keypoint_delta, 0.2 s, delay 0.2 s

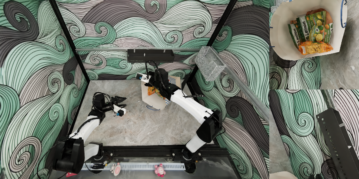R 71 514 585, -49 24 84, 35 -83 44, 4. L -69 655 448, 86 20 47, -3 94 -35, 52. Camera 887, 0 76 65, 100 0 0

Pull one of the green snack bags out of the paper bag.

R493535515514491510507496502 L523488513500503487514517471
